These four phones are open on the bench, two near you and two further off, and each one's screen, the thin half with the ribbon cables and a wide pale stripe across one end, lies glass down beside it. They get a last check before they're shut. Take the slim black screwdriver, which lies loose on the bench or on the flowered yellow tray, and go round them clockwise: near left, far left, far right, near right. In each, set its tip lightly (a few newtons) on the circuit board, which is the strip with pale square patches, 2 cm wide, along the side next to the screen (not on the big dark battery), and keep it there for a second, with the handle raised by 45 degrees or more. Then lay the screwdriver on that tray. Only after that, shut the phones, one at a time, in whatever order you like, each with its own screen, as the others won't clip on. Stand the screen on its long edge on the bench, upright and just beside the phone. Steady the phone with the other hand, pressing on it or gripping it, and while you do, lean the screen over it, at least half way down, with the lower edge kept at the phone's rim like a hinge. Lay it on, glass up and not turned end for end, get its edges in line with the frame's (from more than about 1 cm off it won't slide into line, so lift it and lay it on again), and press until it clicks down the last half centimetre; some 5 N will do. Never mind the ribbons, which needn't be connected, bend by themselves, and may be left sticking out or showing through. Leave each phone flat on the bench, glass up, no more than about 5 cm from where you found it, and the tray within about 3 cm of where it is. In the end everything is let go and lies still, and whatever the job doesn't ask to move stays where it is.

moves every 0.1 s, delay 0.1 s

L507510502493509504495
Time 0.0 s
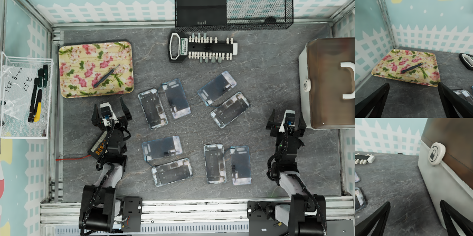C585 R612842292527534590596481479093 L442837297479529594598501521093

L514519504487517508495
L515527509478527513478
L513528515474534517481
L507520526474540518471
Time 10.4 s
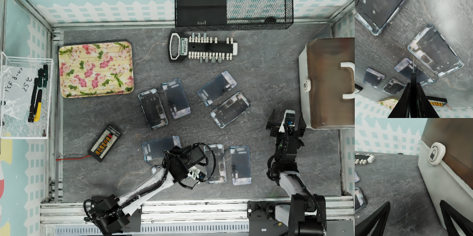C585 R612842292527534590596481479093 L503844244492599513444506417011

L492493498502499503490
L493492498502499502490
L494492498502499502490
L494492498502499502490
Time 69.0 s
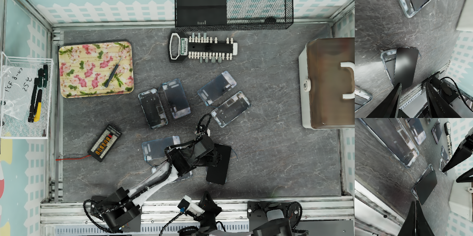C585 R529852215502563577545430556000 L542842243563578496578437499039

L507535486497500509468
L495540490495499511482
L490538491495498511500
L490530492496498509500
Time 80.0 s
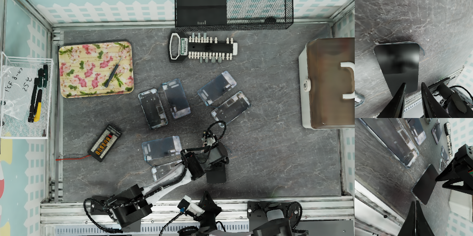C585 R529852215502563577545430556000 L544851239550586496587450503021

L501506496500504494487
L505500498501504494500
L506497499501503495500
L507494501502503495500
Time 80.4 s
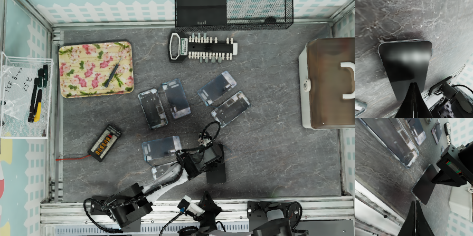C585 R529852215502563577545430556000 L542855237552585493586449504000

L507494501502503495500
L506494501502503495500
L506494501502503496500
L506494501501503496500
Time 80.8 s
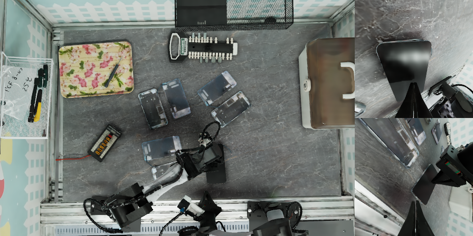C585 R529852215502563577545430556000 L542855237552585493585448503000

L506494501501502496500
L505494501501501497500
L503496501
L501497501
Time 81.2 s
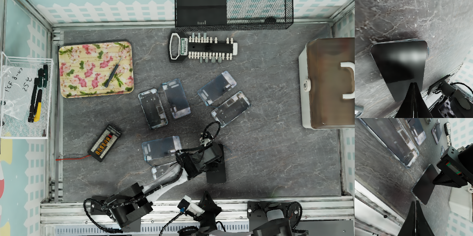C585 R529852215502563577545430556000 L543854237554584493584446502000

L501497500
L500497500
L500498500
L500498500
L500498500
L500498500
L500498500
L500498500
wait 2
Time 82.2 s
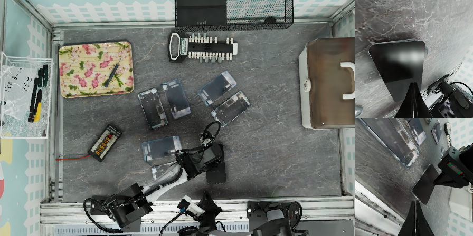C585 R529852215502563577545430556000 L544854237555583493583445501000

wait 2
L499504500
L499507499499500502500
L498512499498500503500
L497515498498500504500
L496519498497500505500
L495523497497500506500
L493528497496500508500
L491530496496500509500
L488530495496499510500
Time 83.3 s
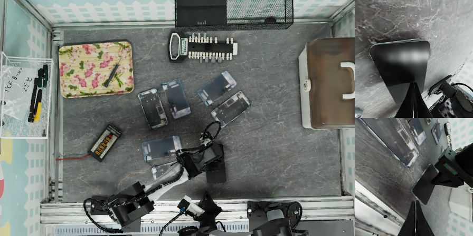C585 R529852215502563577545430556000 L543856237553584492585447502000

L485529495496499511500
L481529494496499512500
L478533492495499514500
L474537490494499516500
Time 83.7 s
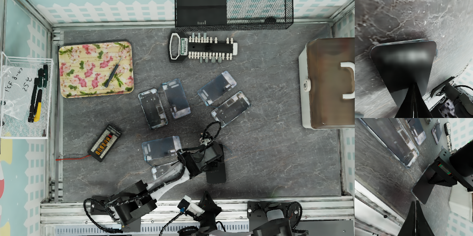C585 R529852215502563577545430556000 L543859237551585491586449502000

L470540490494498517500
L469541489494498518500
L465545488494498520500
L463548487494498521500
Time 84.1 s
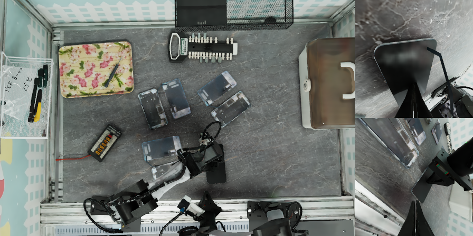C585 R529852215502563577545430556000 L542860236550586490587450503000

L461551486493498522500
L461551486493498522500
L461551487493498522500
L461551486493498522500
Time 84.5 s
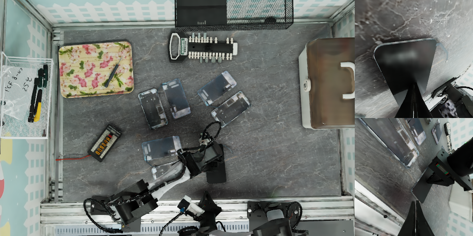C585 R529852215502563577545430556000 L542860236550586490587450503000

L461551486493498522500
L461551486493498522500
L461551486493498522500
L461550487493498522500
L461551487493498522500
L467543488494499518500
L473535490495499515500
L483517494498499508500
L493500498500499502500
L491487496
L490475495499499502500
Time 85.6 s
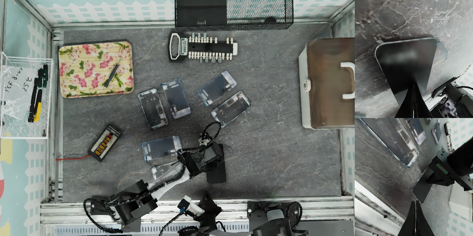C585 R529852215502563577545430556000 L541860236550586490587450503000

L486461501499496503500
L483453508499492504500
L461459520498483508514
L438471527495476513510
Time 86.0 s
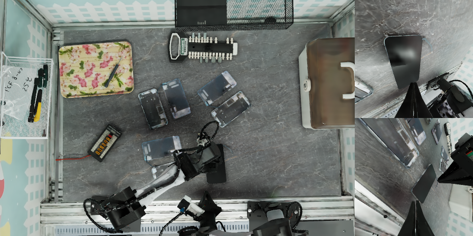C585 R529852215502563577545430556000 L539846237552585492586448506001

R495501501498498501500 L420482530493471517527
R490502501497497502500 L415486529491470518519
R481503515492500507515 L416487526490471518525
R475503529487503511515 L418484525489472517515
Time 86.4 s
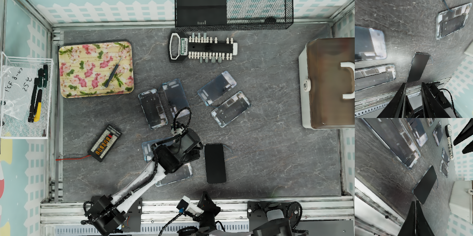C585 R528852215500564577544431558001 L518836250544590503584457533032

R471499553483510517532 L420481526489472515508
R468494566482513522521 L420480525488472515500
R464490574483514526531 L420481523486472514500
R457487575485513529521 L421481521485472514500
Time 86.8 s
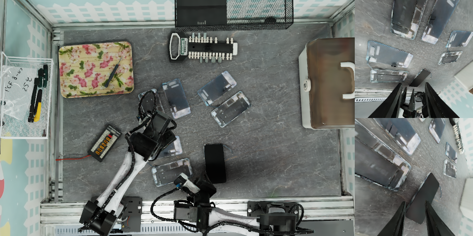C585 R525854235504573568561444556039 L494828263533594510572468561043

R454485576489510531531 L423486521483472513500
R453489577492509531521 L425489521482472512500
R456492579495508531528 L436492520484476510500
R455489581498507531518 L446493519487480508500
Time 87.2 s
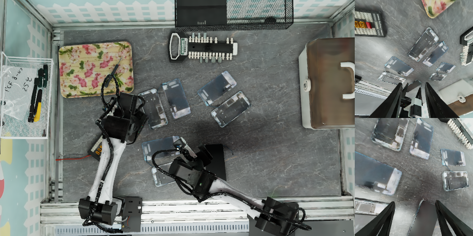C585 R518850261496579562583468546079 L471819276523597512551477583043

R456486582502506531509 L465499510489487506500
R457484583505506531500 L478503504491492504500
R465491571505505526500 L489507496491496503500
R473498561504504521500 L494508495492498503500
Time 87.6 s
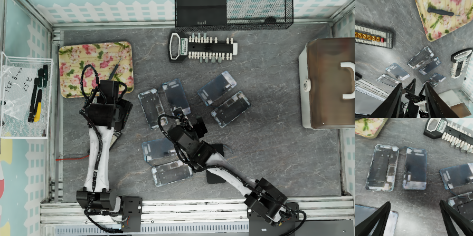C585 R510849287486576564593488535092 L460815283518598512539481590043

R482508538502502513500 L495509495493498503500
R488515522500501508500 L495509495493498503500
R492515509498500505500 L495509496493498503500
R494513505498499505500 L495509496493498503500
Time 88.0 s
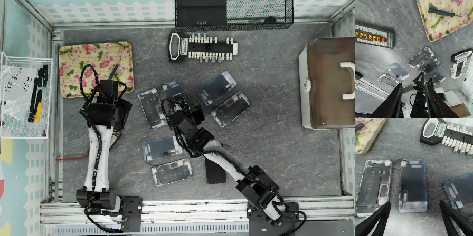C585 R509855298485575564595494530092 L460815283518598511539483591043

R492505505499499506500 L496508496495499502500
R492500506500499506500 L497505497497499501500
R492499506501499506500 L498501497
R492499506501499506500 L499501498
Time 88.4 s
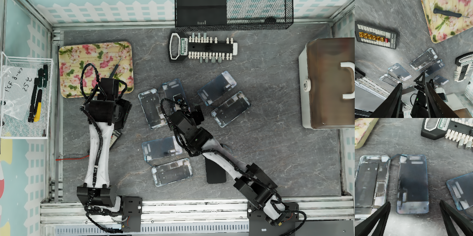C585 R509858298485576563595494530092 L459817282516598507538487592043

R492499506501499506500
R492499506501499506500
R494499505501499505500
R496499504500500504500
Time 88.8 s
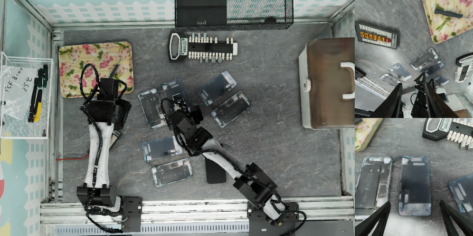C585 R507858298482575563595496531092 L459817282516599507538488592043

R498499502
hold
hold
hold
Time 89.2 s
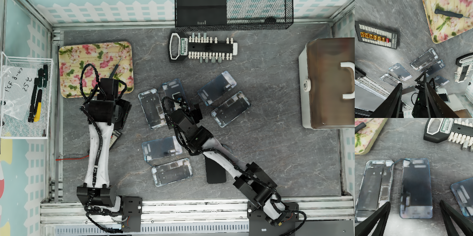C585 R507857299480575563595499531092 L459817282516599506538488592043

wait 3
R502504499
R502506499499500498500
R502507499
R502509499
R502509499499500498500
R502507499
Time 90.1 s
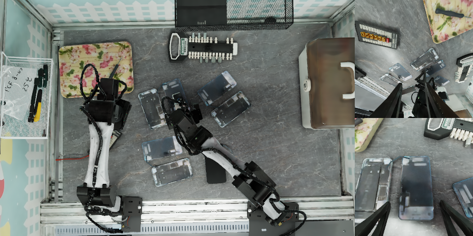C585 R507860299481576563595499531092 L459818282516599506538488592043

R502508499499500498500
R502508499
R502508499499500498500
R502508499
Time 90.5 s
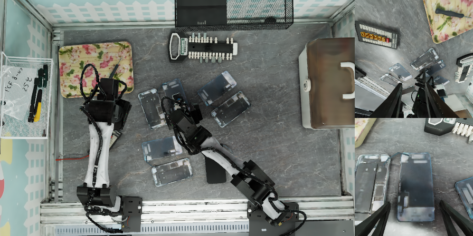C585 R507862299482577562595498531092 L459818282516599506538488592043

R503508499499500498500
R502507499
R503508498499500498500
R503510498498500497500
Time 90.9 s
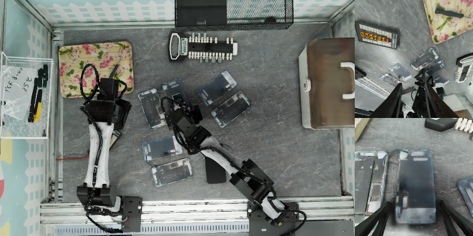C585 R507864298482577561595497531092 L459818282516599506538488592043

R504512497498500497500
R505515497498500497500
R505518496497500496500
R506519494496499496500
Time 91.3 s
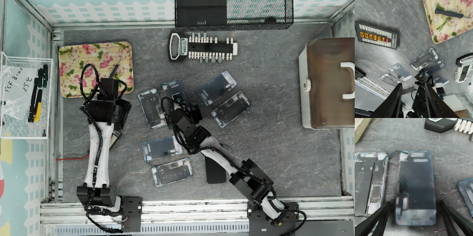C585 R507864299482576562595497531092 L459818282516599506538488592043

R500500500500500500500
R500500500
hold
hold
R500501499500500500460
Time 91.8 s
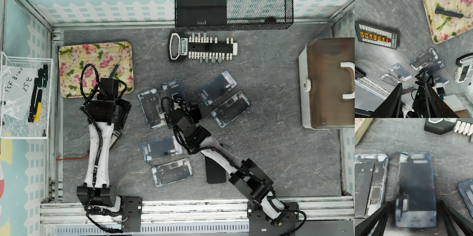C585 R507864300482576563595497530092 L459818282516599506538488592043

R500501500500500500460
R500501500500500500460
R500501500500500500460
R500492500501500501460
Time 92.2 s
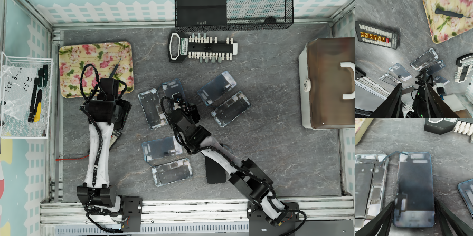C585 R507864300482576563595497530076 L459818282516599506538488592043

R500484500
R503469499502500500490
R507453498502500499490
R505440499507497491490
R501429502514494485490
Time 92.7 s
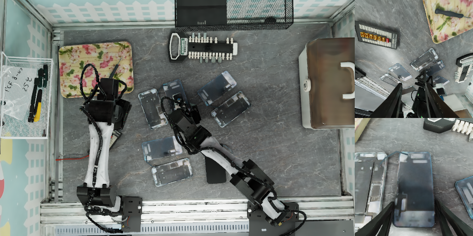C585 R508862298484577561595495531076 L459818282516599506538488592043

R492435501519489478490
R486447492520486472490
R481458486520484469490
R481464486522485468490
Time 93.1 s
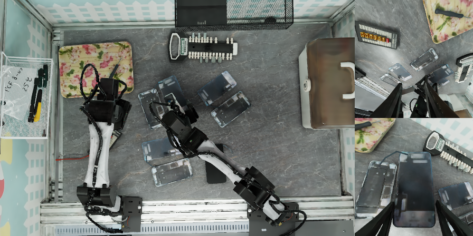C585 R504847299490571570589474539076 L459818282516599506538488592043

R483470490524486467490
R484475492525487467490
R482475492527487469490
R478469493529487472490
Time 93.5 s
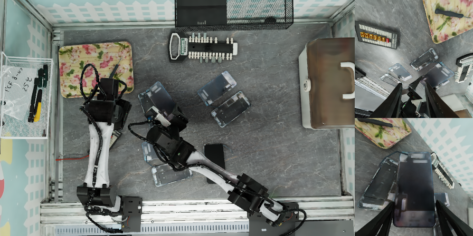C585 R495842293495558581568442546076 L459818282516599506538488592043

R476465492532487475490
R477467489533488475490
R480472487533488476490
R481471486532489478490 L500500500499498500500
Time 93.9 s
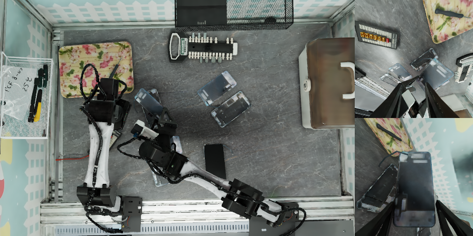C585 R486835289492537593542417537076 L459818282516599506538488592043

R484470486532489482490 L506499497
R485469486532490485490 L512498495
R486471485532490487490 L518497492
R486473483531489488490 L522496490
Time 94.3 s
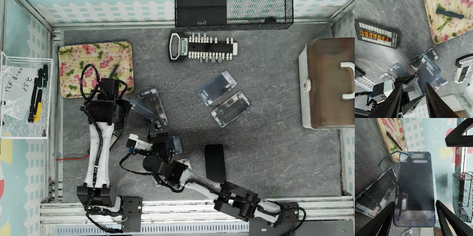C585 R480833284482514597517403517076 L460818281516599506536488593043

R489480484527490489490 L523494489
R489486484523491490490 L521493490
R491489487516493493490 L520496493501500500500
R494492489511495496490 L518499495502500500500
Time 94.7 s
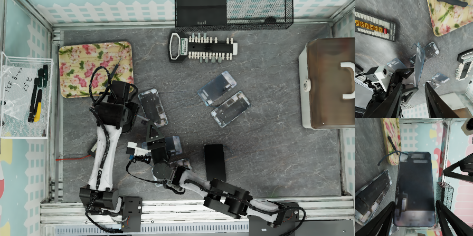C585 R477834281474496596500400496076 L467817279516598506537488592043

R496491491507496499490 L515504498
R496490492504497501490 L513508502504500500500
R497492493503498501490 L509514504504500500500
R497494493502498501490 L507518505504501500500
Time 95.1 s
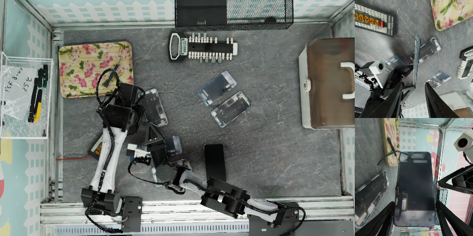C585 R476833280471492595497401491076 L471819278517598506537488592043

R497494493502498502490 L504517502502500501500
R497494493502498502490 L502516499500500501500
R498495494 L502509499
R499497496 L502503500
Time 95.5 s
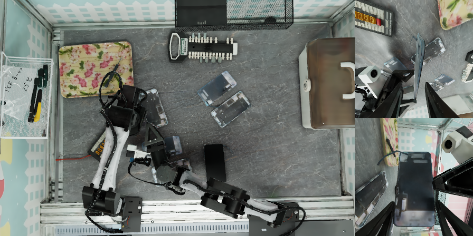C585 R475832279470490595497401489076 L472826277517599504537490592043

R500498498 L502498501
R500498500 L502497501
L502497500
L502498500
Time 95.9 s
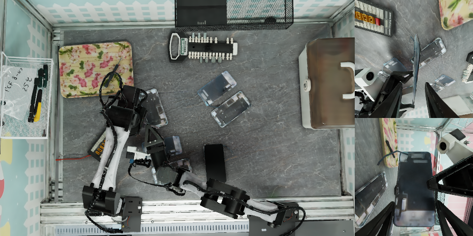C585 R475832278469489595498401488076 L472826277517598505537489592043

hold
hold
hold
hold
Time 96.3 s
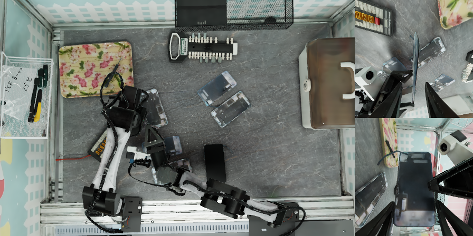C585 R475832278469489595498401488076 L472826277516599506537489592043

hold
hold
L500499500500501500460
L500499500500501500460
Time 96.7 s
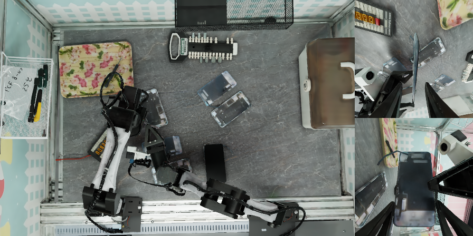C585 R475832278469489595498401488076 L472826277516599506537489592033

R500499500 L500499500500501500478
R500498500
hold
R500498500 L500498500
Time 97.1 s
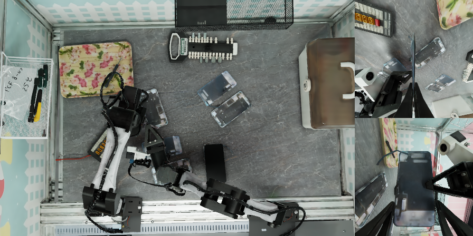C585 R475832278469489595498401488077 L472826277516599506538489592002

R501498500500500500516
R500498500500500500516
R501498500500501500514
R502498500
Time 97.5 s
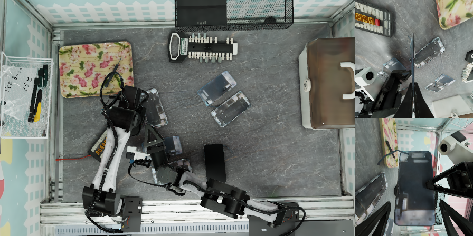C585 R475832278469489595498401488091 L472825277516599506538488592002

R500500492499502500500
R498502485498503500500
R488517473490498500500 L501501500500501500498
R481532466482494501500 L502501502501503500498
